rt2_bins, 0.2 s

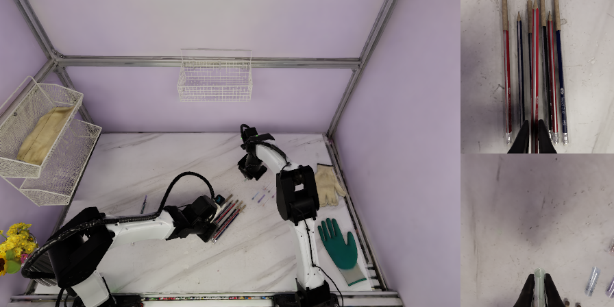R 459 -151 48, 11 10 -99, -64 -75 -15, 10. L 251 -4 42, 34 -33 -88, -68 -73 1, 6. Camera -117 -57 906, 63 -2 -78, -1 -100 1

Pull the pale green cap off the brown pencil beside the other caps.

0 125 105 121 121 134 127 255 124 124 123 129 128 127 249
